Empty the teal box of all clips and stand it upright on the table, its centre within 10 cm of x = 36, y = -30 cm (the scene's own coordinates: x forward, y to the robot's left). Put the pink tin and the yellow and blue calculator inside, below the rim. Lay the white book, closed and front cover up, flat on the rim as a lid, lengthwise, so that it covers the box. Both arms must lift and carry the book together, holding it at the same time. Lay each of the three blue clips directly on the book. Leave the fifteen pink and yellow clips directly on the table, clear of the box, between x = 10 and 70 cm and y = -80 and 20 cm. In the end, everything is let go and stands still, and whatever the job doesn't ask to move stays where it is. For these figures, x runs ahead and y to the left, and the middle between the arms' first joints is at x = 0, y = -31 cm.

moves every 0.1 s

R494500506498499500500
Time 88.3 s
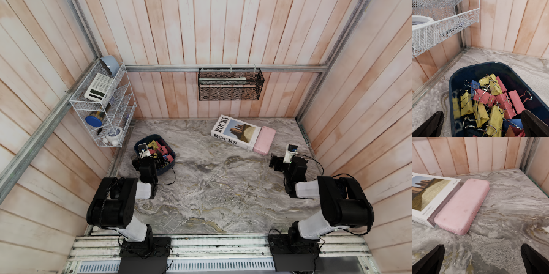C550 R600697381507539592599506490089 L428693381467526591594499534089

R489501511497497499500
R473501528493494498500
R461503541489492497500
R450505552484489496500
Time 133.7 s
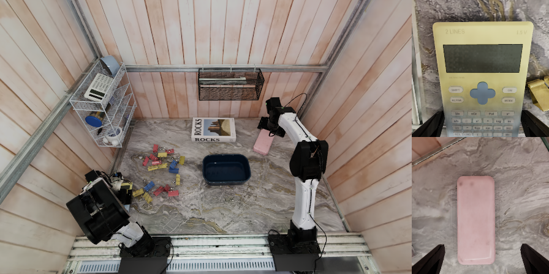C550 R592689417521589539589499453088 L401720326498598518599500512084

L503503498500500499460
L502501499501500499460
L502500500501500499460
L501495500501500499460
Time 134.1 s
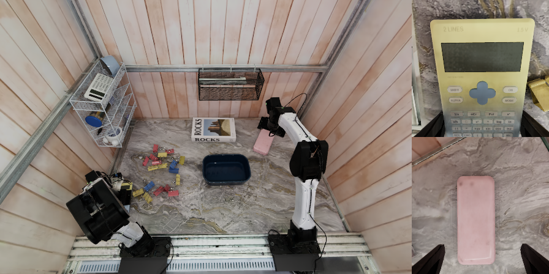C550 R592689417521589539589499453088 L401720326498598518599500511080

L501489500
L501475501
L500460503
L506446509
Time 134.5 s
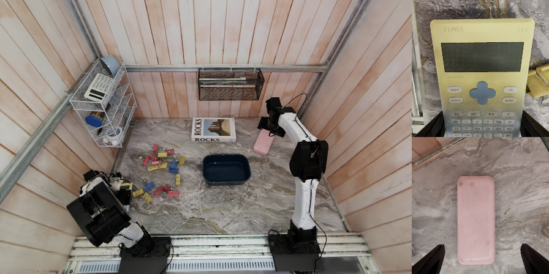C550 R592689417521589539589499453088 L401715325499599517599499512080

L513440512
L523446510
L530455506
L525467501498497498490
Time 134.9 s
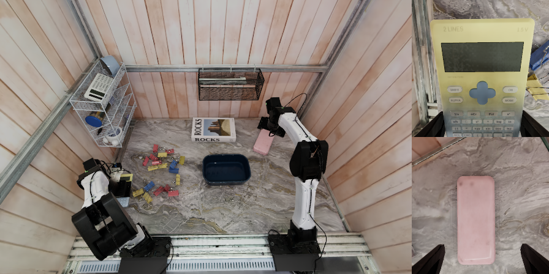C550 R592689417521589539589499453088 L406702329498598520600500508080

L517474500498496499490
L507481499499495500490
L501484500500496501490
L498486502501497502490
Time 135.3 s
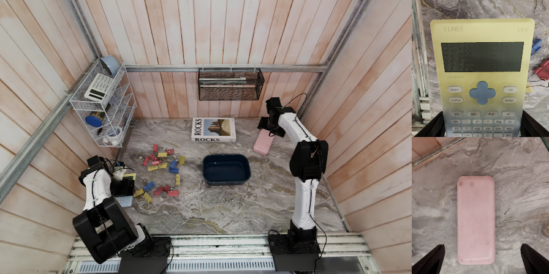C550 R592689417521589539589499453088 L411699328501599516599497510080

L498486504502498503490
L497486505502498503490
L496486505502498503490
L496487504502498503490
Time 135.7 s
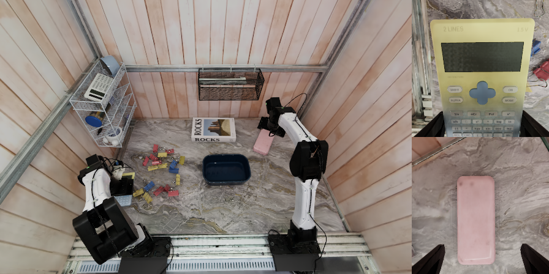C550 R592689417521589539589499453088 L410697329500598517599498512080

L499492502
L501498500
hold
hold
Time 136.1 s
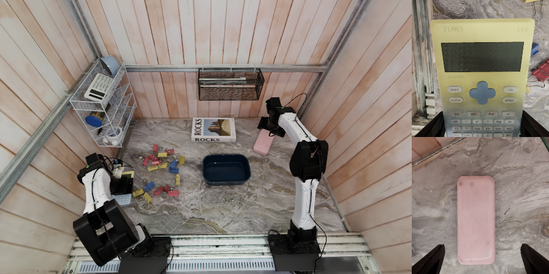C550 R592689417521589539589499453088 L410695329498598518599500513080

hold
hold
L507501502500504500490
L515501504500507500490
L535501510500515500490
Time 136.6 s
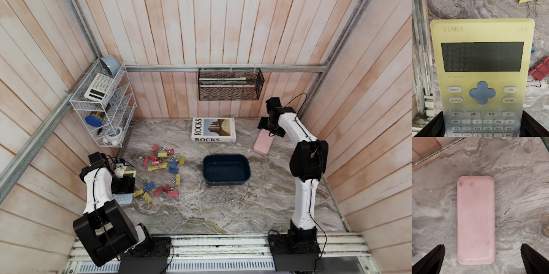C550 R592689417521589539589499453088 L413695331499598518600500507080

L551501513500521500490
L567502515499526499490
L574505514498527499490
L575506514497528499490
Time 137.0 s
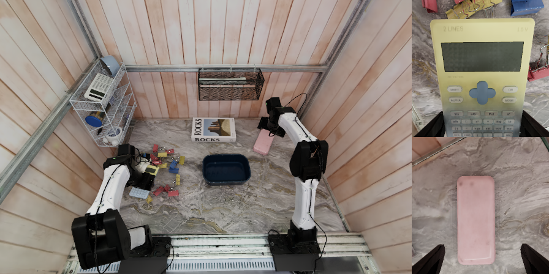C550 R592689417521589539589499453088 L435694337505598519596501474080

L573506515498527500490
L571505520498527500490
L571501525501527500490
L572499529502528500490
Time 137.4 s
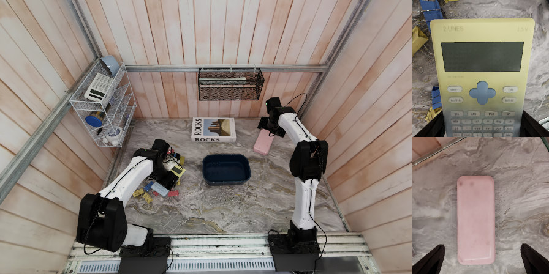C550 R592689417521589539589499453088 L460695342510599512581499442080

L573499529503528500490
L574499529502529500490
L574500527502531500490
L574501526502533500490
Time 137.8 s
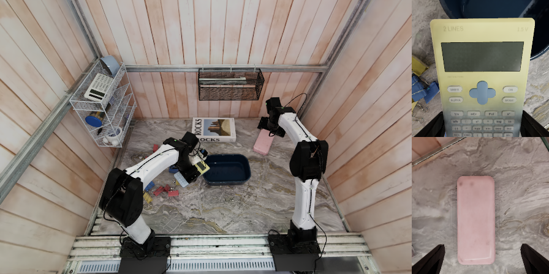C550 R592689417521589539589499453088 L485694352514598511559500419080

L573502522500534500490
L573503520499535500490
L574503518498536500490
L571505514497536501490
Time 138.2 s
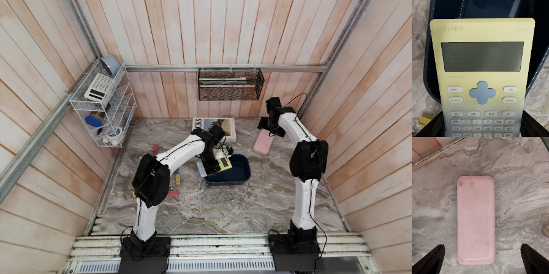C550 R592689417521589539589499453088 L511694362518598509528504404080

L567507511496535501490
L541517502495526502490
L516527495494516503490
L495536490493509504490
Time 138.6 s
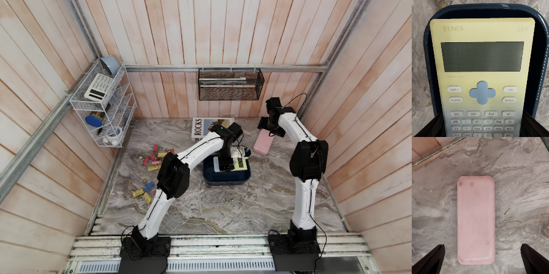C550 R592689417521589539589499453088 L526696365519598505505504400080

L491542494494504502490
L494547499495502501490
L496545504497501499490
L500540508499501497490
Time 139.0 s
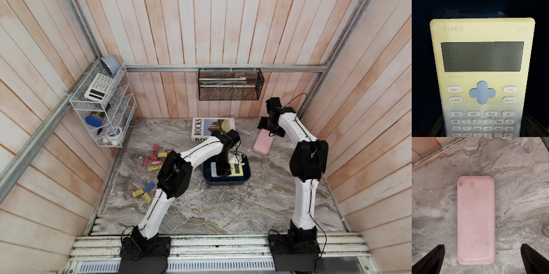C550 R592689417521589539589499453088 L524707364515599501504501400080

L500542507499501497490
L499537504498501498490
L500532503498501498490
L500522501498502498490
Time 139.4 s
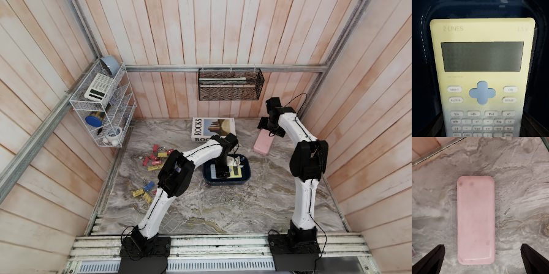C550 R592689417521589539589499453088 L524714365516599502505502400080

L500516501498502498490
L499514499497502499490
L498514498497502499490
L497514497496501499514
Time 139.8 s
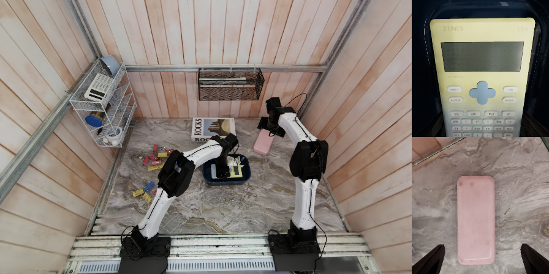C550 R592689417521589539589499453088 L524715366517598503504503400080

L497514497496501499510
L497513497496501500509
L497511497497501501500
L498508496
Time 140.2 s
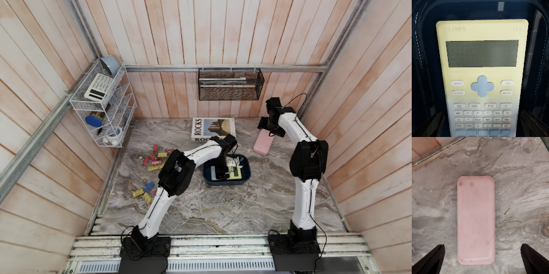C550 R592689417521589539589499453088 L524718366518598501504500400088

L499504497
L500494499
L500487499
L500487500
L501488501
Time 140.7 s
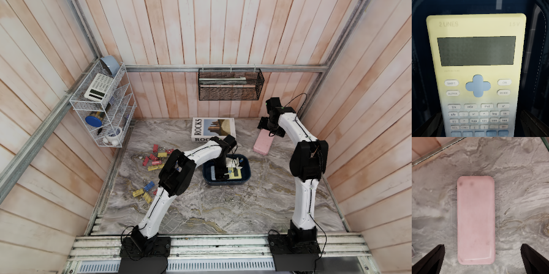C550 R592689417521589539589499453088 L523718365517599499503499400088

L502488502
L502489502
L502489502
L502489502
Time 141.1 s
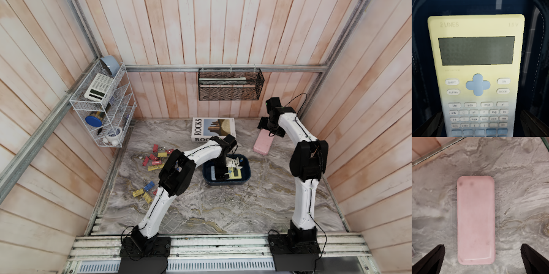C550 R592689417521589539589499453088 L523717365517599499503499400088

L502490502
L502492501
L501494501
L501495501
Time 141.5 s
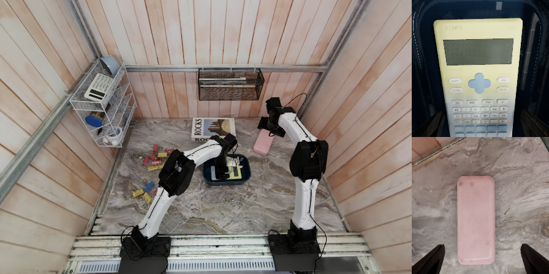C550 R592689417521589539589499453088 L523716365517599499503499400088

L501496501
L501496501
L501497501
L501497501
L500497501
L500497501
L500497501
L500497501
L500498501
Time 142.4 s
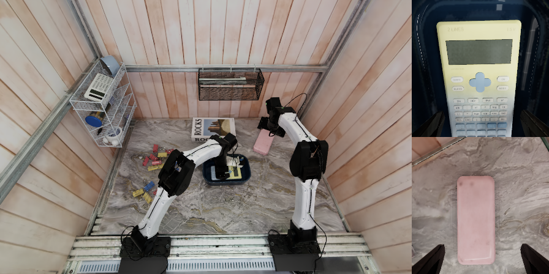C550 R592689417521589539589499453088 L524715366518598500503499400088

hold
hold
hold
R500508503497499501500 L499494500
R499516506495499503500 L499487500
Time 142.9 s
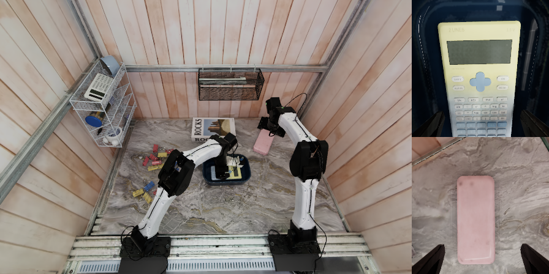C550 R592689417521589539589500454088 L524715366518598500503499400088

R497533513490499506500 L500469500
R497550515486499509500 L500453500
R497551510485499508500 L494449506500496497462
R497543501486499507500 L487453510498491495462
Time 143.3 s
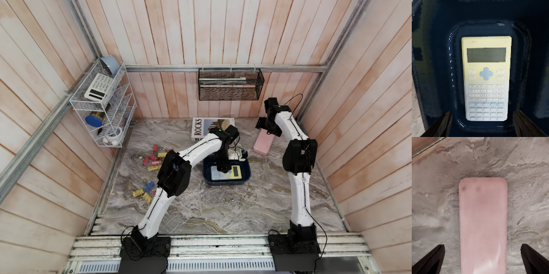C550 R592701424516594532589501454088 L525701368521598503504503400060

R496524495490499505500 L474474523494481490480
R496509495494499504500 L465491537490471484500
R498505495496499503500 L462503547489465480500
R499507496497499502500 L466506551490463476500
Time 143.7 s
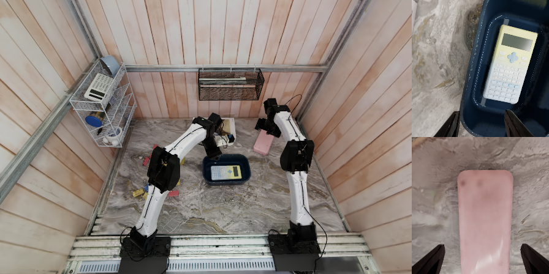C550 R591702423513595528589502454088 L512696380532595505532494405050

R500510496497500501500 L474504551491464474500
R500510496497500501500 L480500551493464472500
R500509496497500501500 L481497554494464471500
R500509497 L479499555494463471500
